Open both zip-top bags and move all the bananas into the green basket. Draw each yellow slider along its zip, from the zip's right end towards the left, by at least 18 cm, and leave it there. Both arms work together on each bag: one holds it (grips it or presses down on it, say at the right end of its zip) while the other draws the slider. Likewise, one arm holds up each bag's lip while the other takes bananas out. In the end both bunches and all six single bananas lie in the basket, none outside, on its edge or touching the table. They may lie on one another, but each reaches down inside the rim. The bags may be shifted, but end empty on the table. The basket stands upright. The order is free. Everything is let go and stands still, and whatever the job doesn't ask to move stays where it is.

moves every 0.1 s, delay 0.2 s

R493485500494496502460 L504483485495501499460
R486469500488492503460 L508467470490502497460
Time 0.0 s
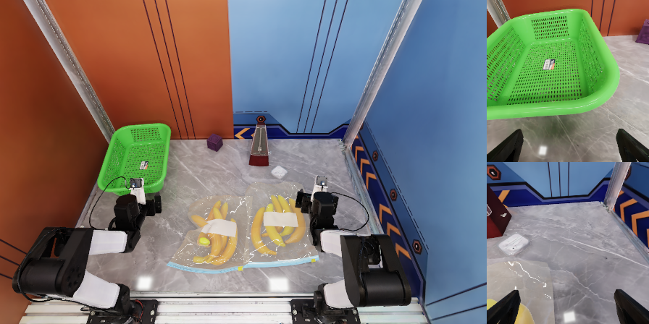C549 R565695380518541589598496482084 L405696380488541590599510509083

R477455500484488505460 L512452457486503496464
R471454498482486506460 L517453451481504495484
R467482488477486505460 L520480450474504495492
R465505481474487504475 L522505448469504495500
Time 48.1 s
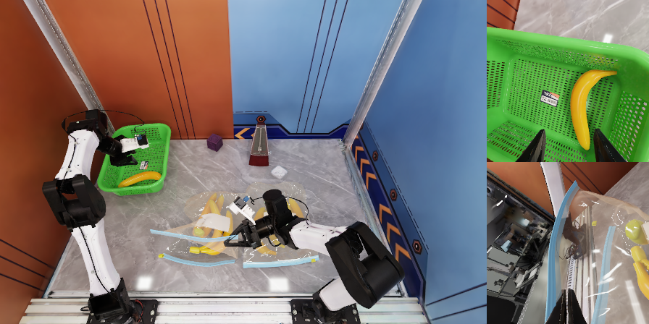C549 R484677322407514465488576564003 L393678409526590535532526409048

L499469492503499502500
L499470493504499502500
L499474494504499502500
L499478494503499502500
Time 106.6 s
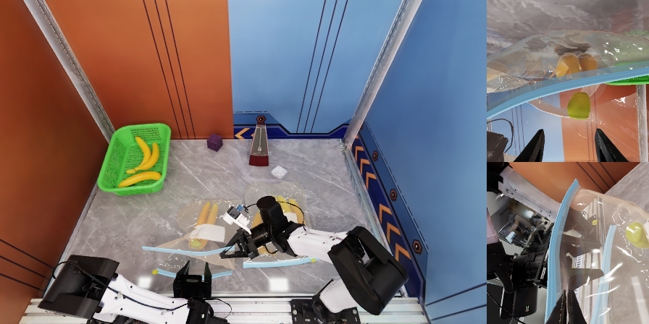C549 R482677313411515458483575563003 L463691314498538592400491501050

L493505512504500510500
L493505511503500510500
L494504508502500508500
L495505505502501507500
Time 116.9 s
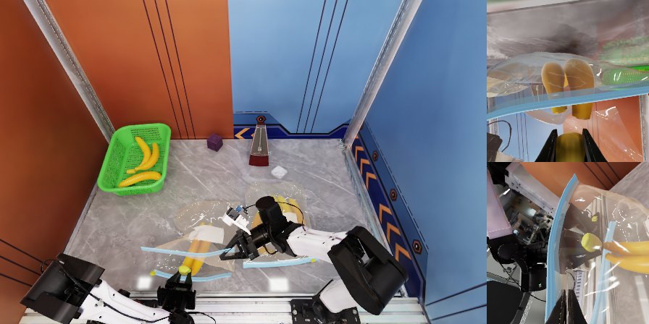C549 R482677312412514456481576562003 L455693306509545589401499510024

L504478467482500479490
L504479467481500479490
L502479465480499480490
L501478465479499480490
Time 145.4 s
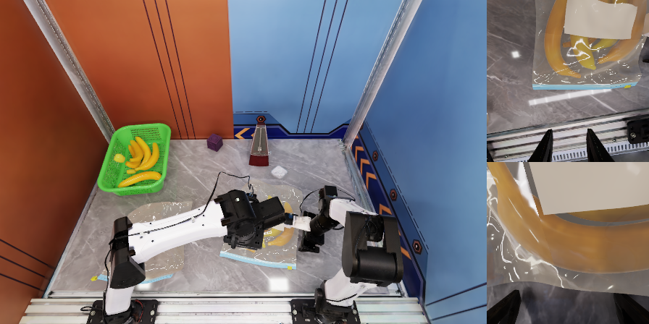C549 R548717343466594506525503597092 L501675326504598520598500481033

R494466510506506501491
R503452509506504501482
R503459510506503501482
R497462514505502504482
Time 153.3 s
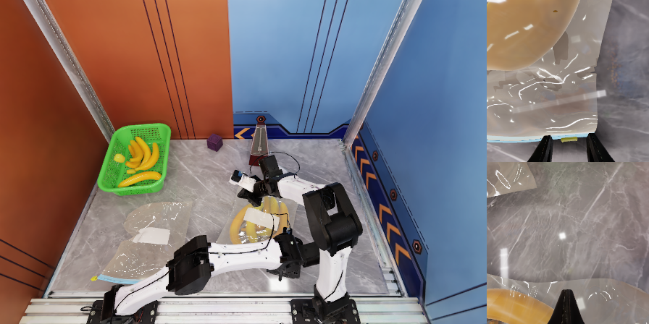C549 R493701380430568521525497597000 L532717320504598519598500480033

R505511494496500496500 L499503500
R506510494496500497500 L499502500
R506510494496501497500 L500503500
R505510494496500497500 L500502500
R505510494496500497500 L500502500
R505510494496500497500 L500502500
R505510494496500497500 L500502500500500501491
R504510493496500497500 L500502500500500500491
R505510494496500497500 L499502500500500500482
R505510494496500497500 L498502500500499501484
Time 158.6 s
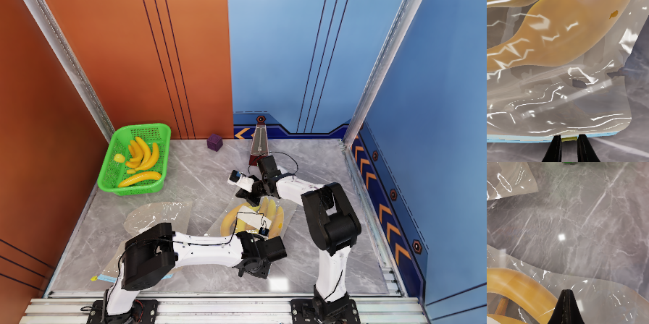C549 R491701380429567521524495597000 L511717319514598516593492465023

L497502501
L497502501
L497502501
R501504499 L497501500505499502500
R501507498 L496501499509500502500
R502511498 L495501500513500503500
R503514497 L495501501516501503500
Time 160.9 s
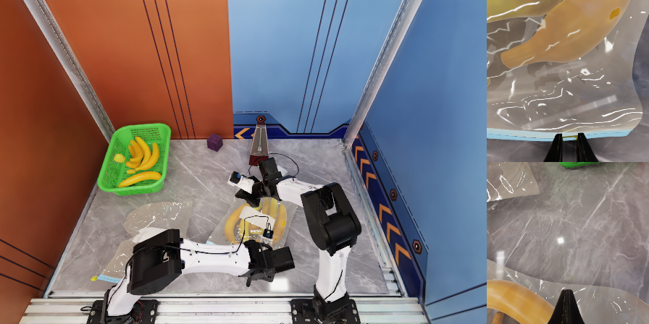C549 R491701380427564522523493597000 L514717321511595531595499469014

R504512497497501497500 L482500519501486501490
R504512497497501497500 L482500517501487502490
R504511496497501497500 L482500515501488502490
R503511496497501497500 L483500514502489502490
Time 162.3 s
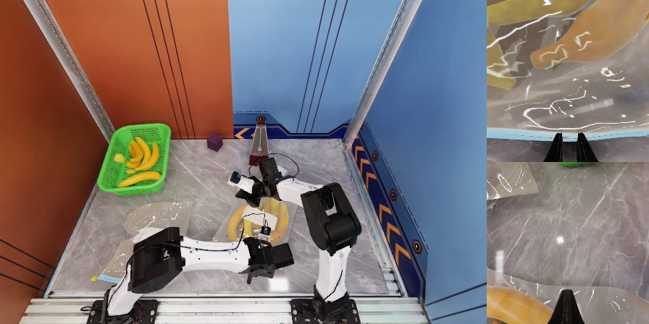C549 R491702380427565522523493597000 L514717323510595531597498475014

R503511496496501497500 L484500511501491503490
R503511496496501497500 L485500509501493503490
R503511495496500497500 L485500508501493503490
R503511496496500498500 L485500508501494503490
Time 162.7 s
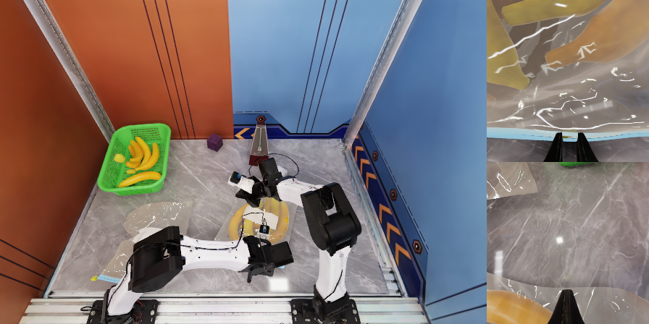C549 R491702380427565523523492597000 L513717324510595531597497477014

R503510496496500498500 L486500508501494503490
R503510495496500498500 L486500508501494503490
R503510495496500498500 L486500508501494503490
R503510495496500498500 L486500508501494503490
R503510496496500498500 L486500508501494503490
R503511495496500498500 L486500508501494503490
R503510495496500498500 L486500507501494503490
R503510495496500498500 L486500507501494503490
R503510495496500498500 L480500509501494503490
R503511495496500498500 L475500510501494503490
R503510495496500498500 L468500512501494503490
R503510495496500498500 L465500513501495503490
R503510495496500497500 L460500514501495504490
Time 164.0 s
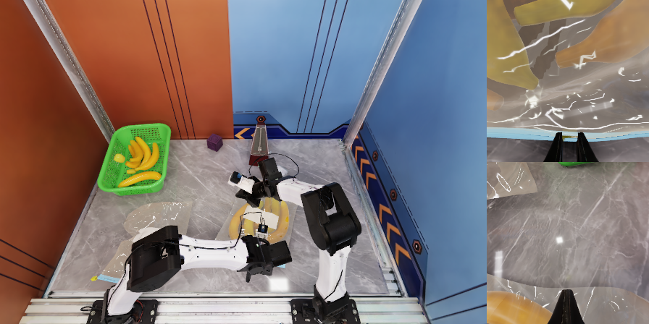C549 R491702380427565523523492597000 L511717325510594532598497478014

R503511495496500497500 L456500515501496504490
R502511495496500498500 L454500515501496504490
R502511494495500498500 L452500516500497504490
R502511494495500498500 L452500515500497505490
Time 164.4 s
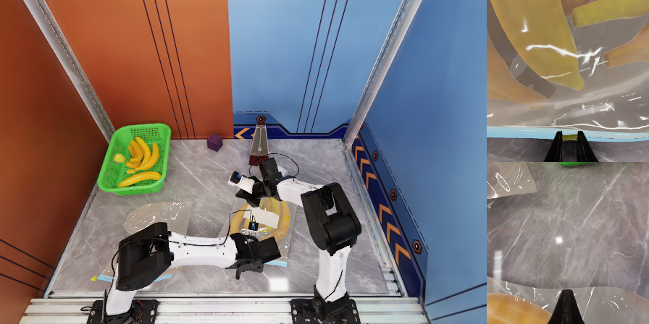C549 R491702381427565523524492597000 L502717328510594532598496481014

R500500500500500500500 L500500500500500500490
L500500500
L508500499
L506500499
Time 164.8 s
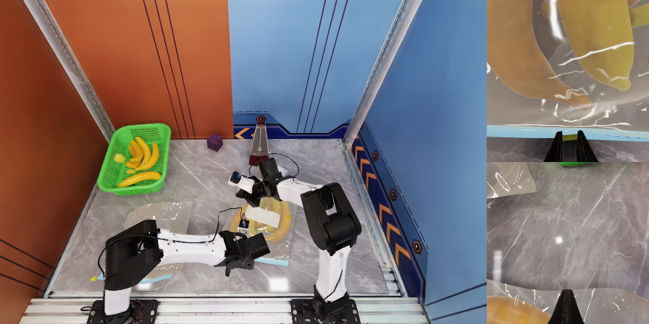C549 R491702381428565523524492597000 L498717329508594533598499481014

L506500498
L506500498
R500502499 L500500499
R501505498 L495499501
R502508498 L489498502
R504511497 L484498503
R505512497 L480498504
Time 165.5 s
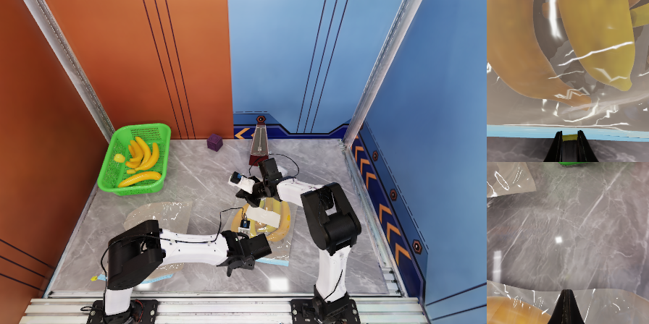C549 R491702381426563523523491597000 L498717329510594533598496481014

R506513497498501498500 L475498505
R507513497497501497500 L473498506
R507513497497502497500 L472498506
R507513496497502497500 L472498506500499503490
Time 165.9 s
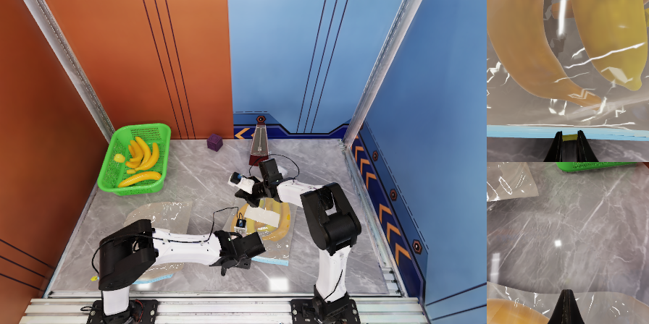C549 R490701381425562524522490597000 L494717330512594533598494480014

R507513496497502497500 L471498506500498503490
R507513496496502497500 L471498507499498503490
R507513496496502496500 L469498507499498503490
R507514496496502496500 L468498507499498503490
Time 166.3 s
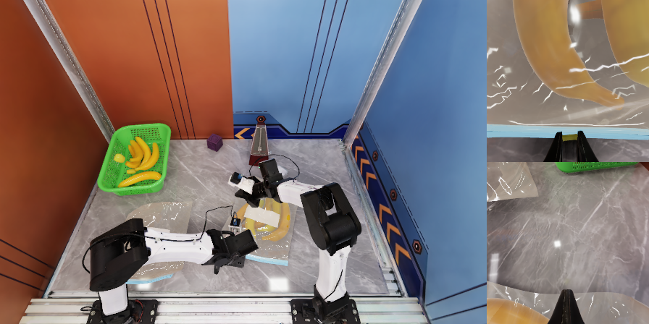C549 R490701381425561524522489597000 L490717331513594533598494479014

R506514495496501496500 L468497506500498502490
R506513495496501497500 L469497506500498502490
R506513494495501497500 L470497506500498502490
R506513495495501497500 L471497506499498502490
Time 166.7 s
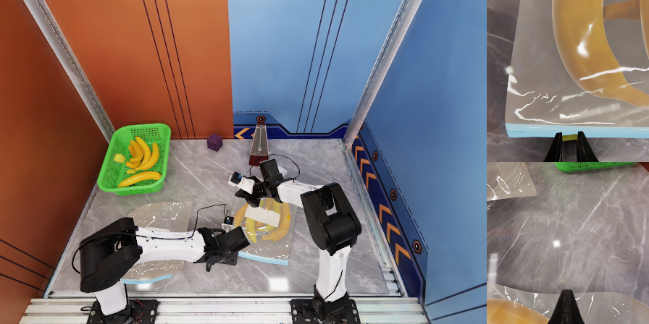C549 R491702381425562525523489597000 L484717332512594533598494479014

R505512495496501497500 L471497505
R505512494496501497500 L477497504
R500500500500500500500 L500500500500500500490
L500500500
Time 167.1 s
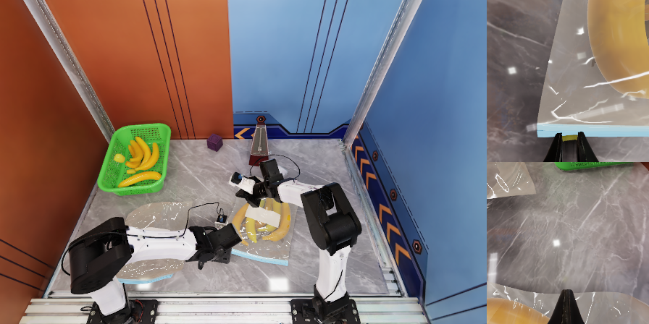C549 R491702381426562525523489597000 L479717334511594533598496479014

hold
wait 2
R500488500 L500500499500500500514
R500475500 L500500499500500500513
R501464499500500500528 L500500500500500500511
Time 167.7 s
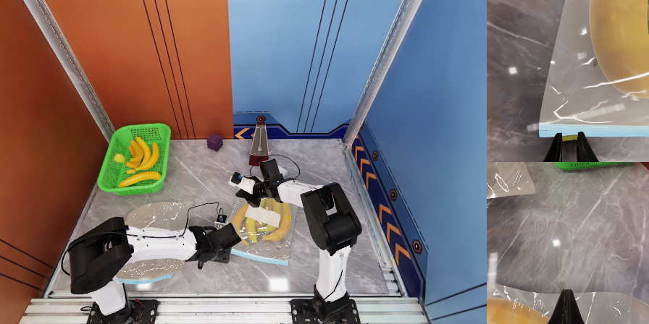C549 R491702381426562525523489597000 L479717334511594533598496479015

R502452499502500500528 L497500498
R508451498507500501518 L497489494502508504500
R513450500513500501500 L497479491505515507500
R516449500518500502500 L498472488507521509500
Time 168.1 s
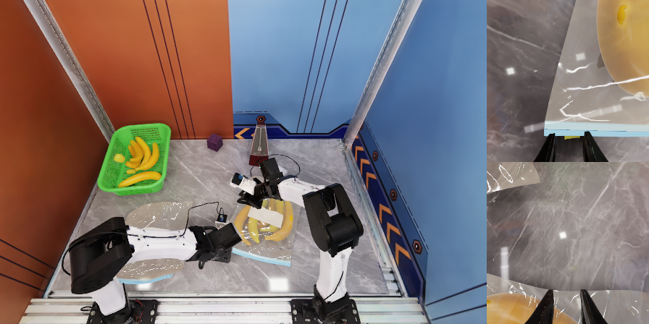C549 R495703377432571519525499597027 L480717334512593533598494480026

R517450499520499502500 L498465488510525509500
R516452501522498503500 L502460491512527507500
R516453503523498502500 L507458497514528504500
R516454503523498502500 L509461499515528504500
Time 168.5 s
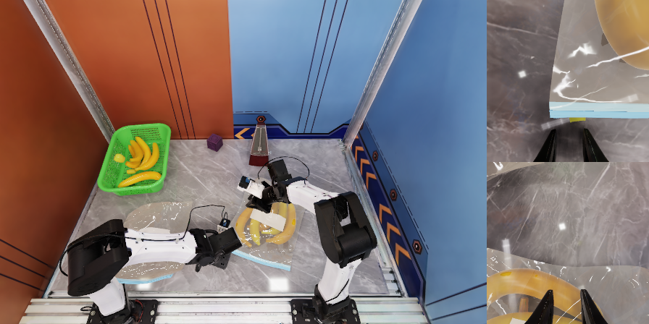C549 R505701371437574522528496596027 L477715329507594533592506461026

R516455503523498502500 L509464500515529504500
R516455503523498501500 L509466499515529504500
R516456503523498501500 L510466499515529503500
R516457504523497501500 L512466500515529503500
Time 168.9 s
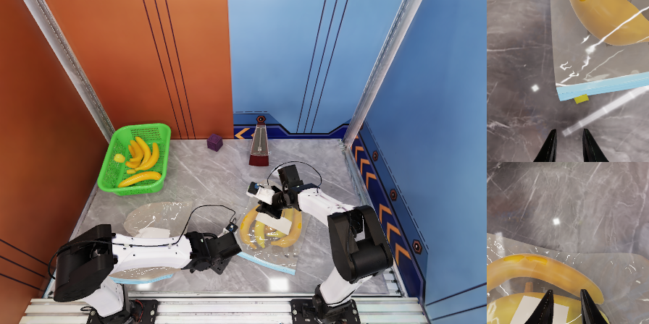C549 R514699366441576527530489595027 L478711327509592537578517440026

R516458504523497500500 L513466500515529502500
R517459504523497500500 L514466500515529501500
R517459502523497500500 L514465500516529501500
R518460502523497499500 L516464500516529500500
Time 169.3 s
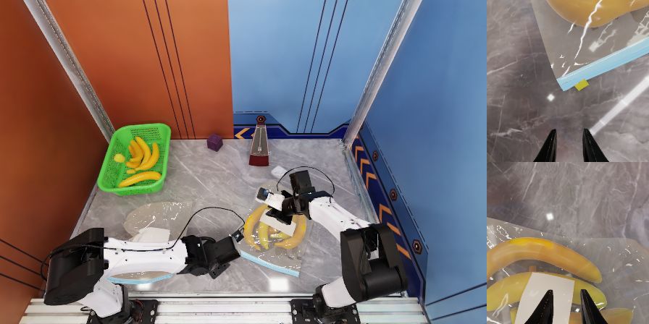C549 R523698361445577532530482594027 L478708325511591541558527423026

R518461502523497499500 L517464500516529500500
R515460503524497498500 L517464500515529500500
R514459502525497498500 L517464500515529500500
R512460500526497496500 L517464500515529499500
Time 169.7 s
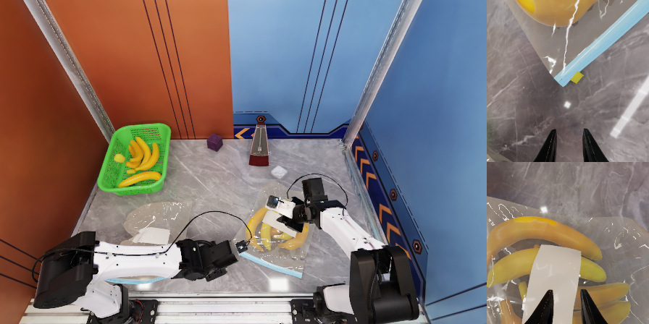C549 R532698355451579537532477592027 L479706323516589544533537413026

R511462498527497495500 L517464499515529499500
R507465495527497494500 L517464498515529499500
R504467494527498494500 L518464497515529499500
R499468494527499493500 L518464497514529499500
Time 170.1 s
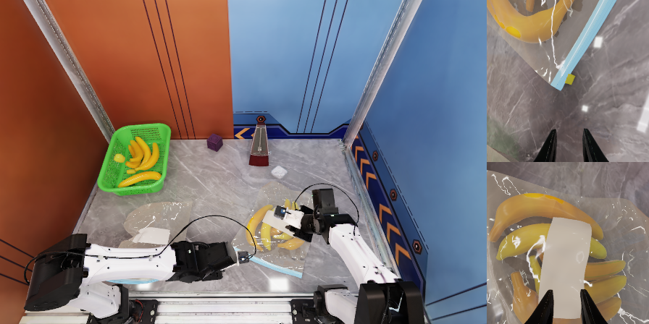C549 R538697347458579544531467589027 L480703322521587545507545411026

R494469494528499493500 L517464496514529499500
R488470493527499493500 L517464496514530499500
R487470494526502494500 L518465494513530498500
R486470495525504496500 L518465493512530498500
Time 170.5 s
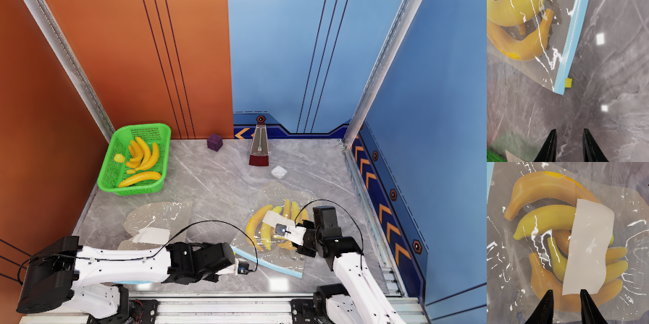C549 R539700336468578553523452585027 L481700321526585546478552417026

R485471496525506498500 L519465492512530498500
R485472495524508499500 L518464492512531498500
R485471495523510501500 L518464492512531498500
R486470495523512504500 L518464492512531498500
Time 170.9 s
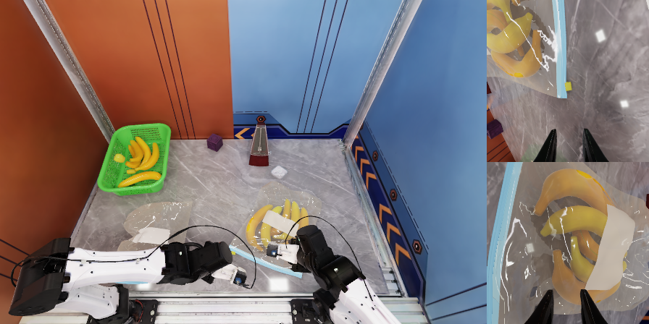C549 R536702327477576561509439579027 L482698320531584544454554430026

R486470495523514507500 L518464492512531498500
R483475495522515509500 L517465494510523496500
R480479494520516511500 L516466496508516493500
R475484496518515516500 L515467497506510491500
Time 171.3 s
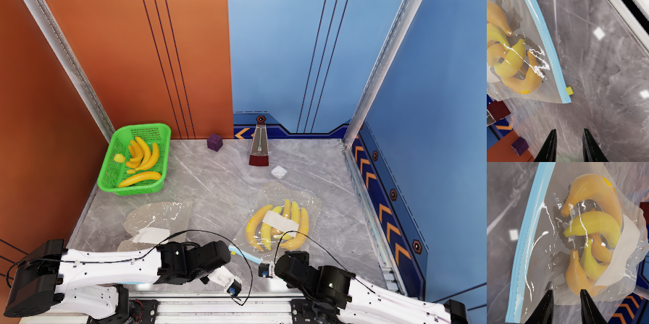C549 R534703321487570570498429570027 L483697318535584541436554445026

R467487497515513522500 L514467498505507489500
R460491500510511528500 L514467499504505489500
R456495501506508530500 L514467499504504488500
R453497500503505530500 L513470500503503489500
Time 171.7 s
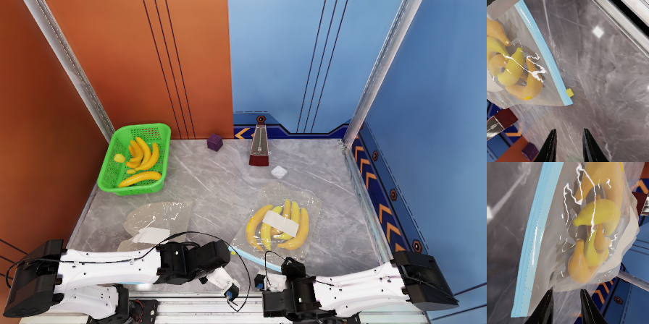C549 R536706320503557582493418557027 L484695317537583541432555450026

R455495498502502528500 L512477500503502491500
R458496498501500525500 L509486499501501495500
R459496498500500524500 L504495499
R461497498500499522500
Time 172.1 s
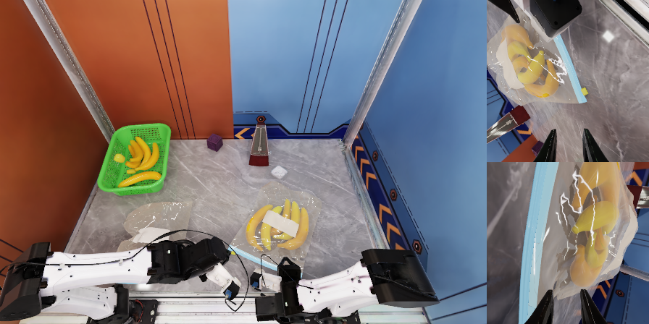C549 R533709321503554584500416554027 L487689317545579542436561453026

R462497498500499521500
R463497498500499521500
R463497498500499521500
R463498497499499521500
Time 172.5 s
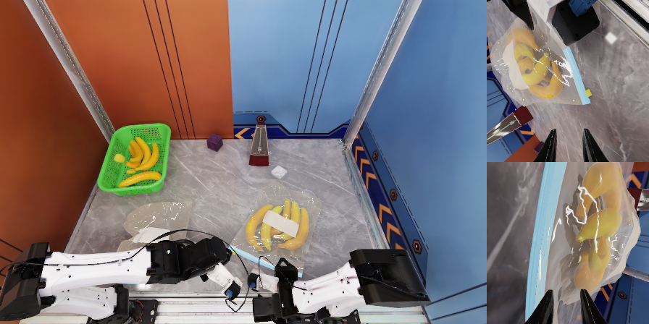C549 R531710321502552585500415552027 L487688317545579542436561453026

R465498495497499521500
R466498494495499521500
R467498494494500520500
R468497493494500520500
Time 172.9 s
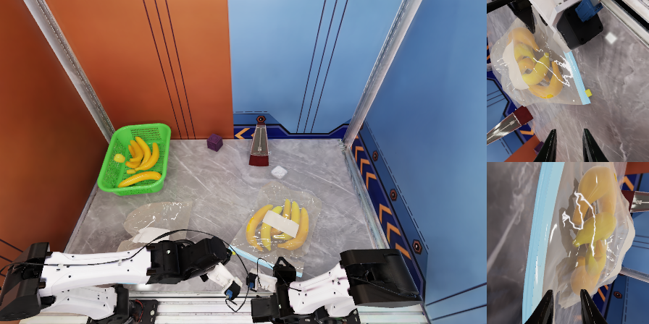C549 R530711322502550587500413550027 L487688317545579542436561453026

R467497493494499520500
R467498493494499521500
R468497493494500520500
R472498494495500517500
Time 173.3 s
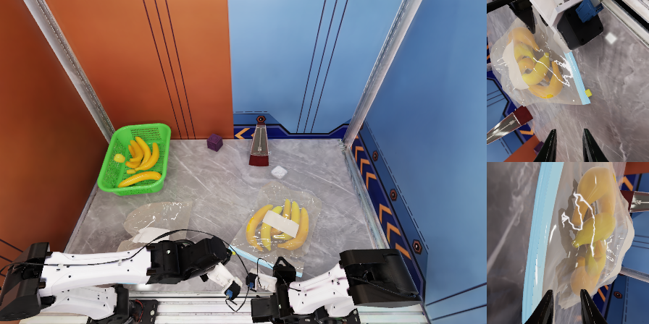C549 R528711322499551586504414551027 L487688317545579542437561453026

R479498496497499512500
R488496499500499507500
R495496501502499503500
R499497502
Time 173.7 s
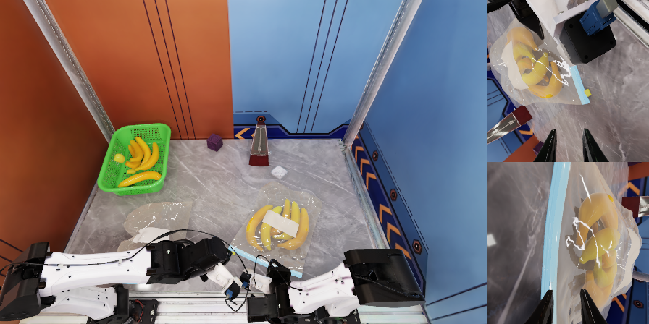C549 R523711320493555583514418556027 L487689317545579542436561453026

R501497502
R502497502502500498500
R502497502502500498500
R502497502502500498500
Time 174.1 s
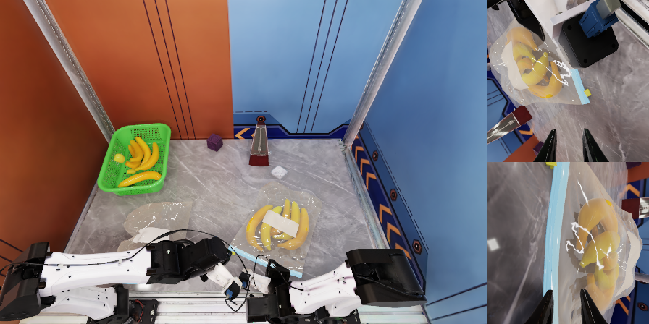C549 R522711320492555583516418556027 L487689317545579542436561453026

R502498502
R501498502
R501499501
hold
hold
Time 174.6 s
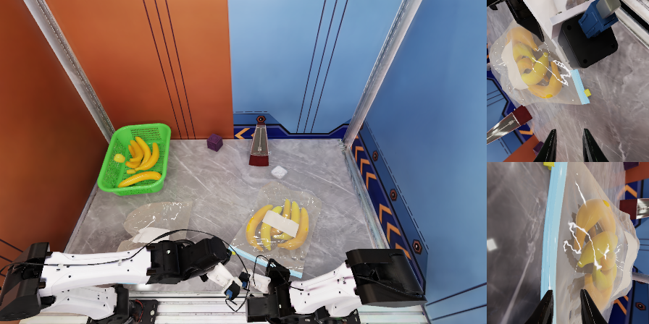C549 R522710320492554584515418555027 L487689317545579542436561453026

hold
hold
R510502494500503501500
R520504488501506501500
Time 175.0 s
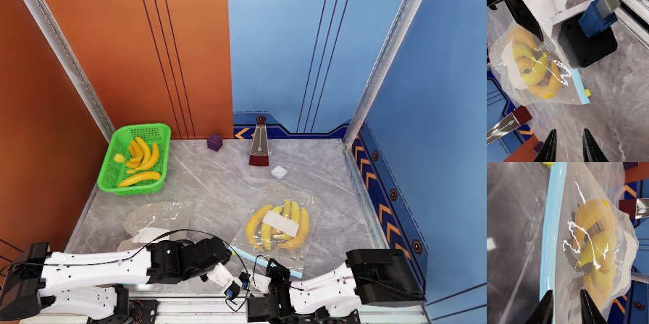C549 R522710320492554584515417555027 L487689317545579542436561453026

R530507485501509501500
R537508486501512502500
R535506497500512503500
R530507506499511503500
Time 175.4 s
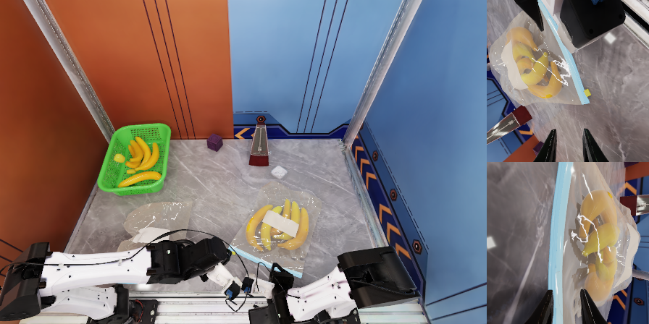C549 R527711315494552585517416552027 L487689317545579542436561453026

R526507512499509501500
R521506512499505499500
R514505511
R510504511
